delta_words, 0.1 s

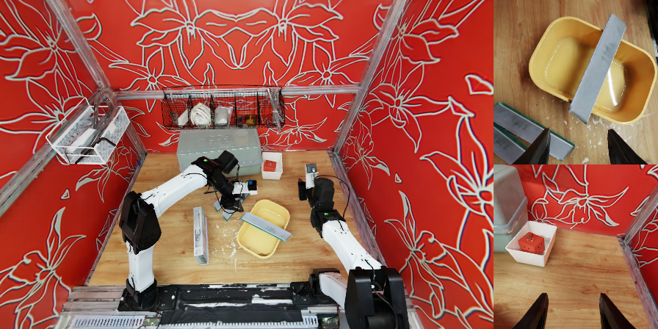R 230 663 507, 1 35 94, 99 -13 4, 49. L -39 701 422, 50 86 -10, -8 -7 -99, 54. Camera 859, -2 74 67, 100 3 0

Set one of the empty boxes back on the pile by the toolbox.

R right 0 tipaway 0 open 1 L left 26 down 18 away 30 tipaway 1 ccw 16 tipleft 4 close 2
